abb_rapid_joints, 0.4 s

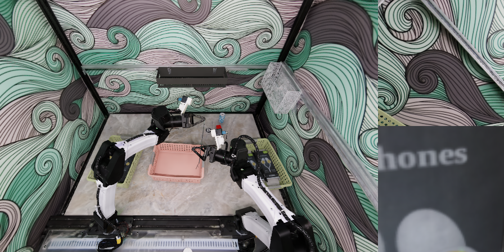R joints 14 59 34 12 -48 39, 269 -105 253, 44 89 -15, 54 -39 -75, 93. L joints -34 118 91 42 56 -61, 372 -124 340, -3 -99 14, -66 12 74, 58. Camera -133 -66 883, 65 1 -76, 0 -100 -1
T_ROB_R: MoveAbsJ [14.5,59.4,33.7,11.9,-48.3,39.1], vmax, fine, tool0;
T_ROB_R: g_MoveTo 92.9;
T_ROB_L: MoveAbsJ [-33.9,117.9,90.8,41.6,55.8,-60.8], vmax, fine, tool0;
T_ROB_L: g_MoveTo 57.6;

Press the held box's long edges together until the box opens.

T_ROB_R: MoveAbsJ [13.8,59.8,33.5,17.0,-48.5,42.1], vmax, fine, tool0;
T_ROB_R: g_MoveTo 93.8;
T_ROB_L: MoveAbsJ [-33.9,118.1,91.2,41.4,57.0,-61.7], vmax, fine, tool0;
T_ROB_L: g_MoveTo 50.5;
